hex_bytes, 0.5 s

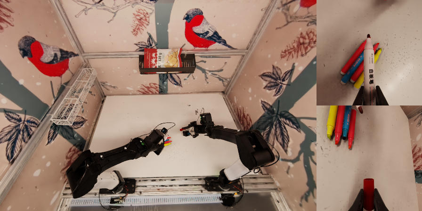R 171 810 447, -73 60 33, -18 -63 76, 16. L 1 788 330, 37 83 43, 75 0 -66, 15. Camera 881, -1 77 64, 100 1 0

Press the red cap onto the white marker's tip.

A177DE9708A09F349DFFF7F88018067FB7FA7FFFFF
